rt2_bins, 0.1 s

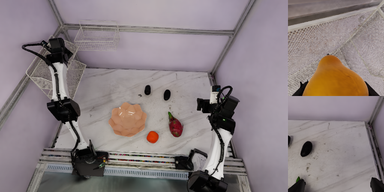R 286 -349 273, 86 7 -51, 8 -100 0, 88. L 498 515 347, 65 49 -58, 74 -57 35, 65. Camera -182 -20 975, 56 2 -83, 5 -100 1

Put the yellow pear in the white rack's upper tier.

0 128 128 128 128 128 128 10 128 128 128 128 128 128 90
